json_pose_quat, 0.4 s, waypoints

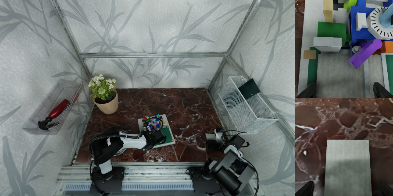R 189 -419 23, 57 -3 -82, -5 -100 0, 91. L 232 44 37, 59 -2 -81, 18 -97 15, 81. Camera -125 54 902, 64 0 -77, 0 -100 -1
{"right": {"position": [0.189, -0.419, 0.023], "rotation": [0.006, 0.954, -0.025, 0.299], "gripper": 0.091}, "left": {"position": [0.232, 0.044, 0.037], "rotation": [0.046, 0.944, 0.109, 0.307], "gripper": 0.081}}

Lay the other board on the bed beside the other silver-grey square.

{"right": {"position": [0.194, -0.421, 0.013], "rotation": [0.011, 0.954, -0.028, 0.299], "gripper": 0.092}}
